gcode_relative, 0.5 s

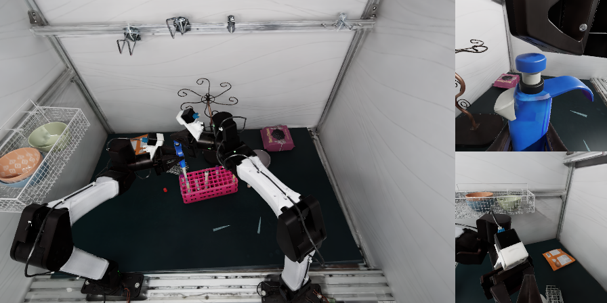R 365 93 372, 20 98 -8, 98 -20 1, 0. L 368 96 276, 33 -94 -5, -94 -33 -1, 32. Camera -112 -110 876, 64 5 -77, 6 -100 -1

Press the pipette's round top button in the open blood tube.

T1 G91 G1 X0.1 Y0.3 Z-18.0 A0.2 B-0.2 C0.0 S0.0
T2 G91 G1 X-0.3 Y-0.3 Z1.5 A-0.1 B-0.4 C-0.1 S0.0
